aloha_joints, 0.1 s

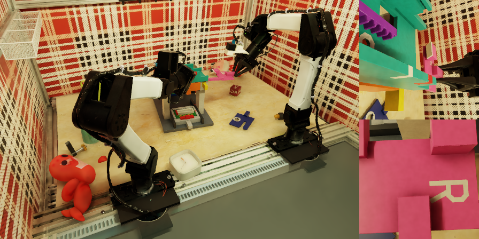R joints -2 91 80 -74 -36 -80, 301 -213 191, 9 58 -81, 98 -18 -3, 18. L joints -45 60 35 9 7 -68, 245 30 240, 58 -77 -28, -11 -41 91, 31. Camera -517 394 640, 75 -32 -58, -39 -92 0
[-0.781, 1.049, 0.612, 0.161, 0.119, -1.193, 0.34, -0.028, 1.588, 1.399, -1.292, -0.623, -1.388, 0.20]

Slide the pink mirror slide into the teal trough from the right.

[-0.781, 1.049, 0.612, 0.161, 0.119, -1.193, 0.35, -0.054, 1.594, 1.442, -1.338, -0.626, -1.416, 0.00]
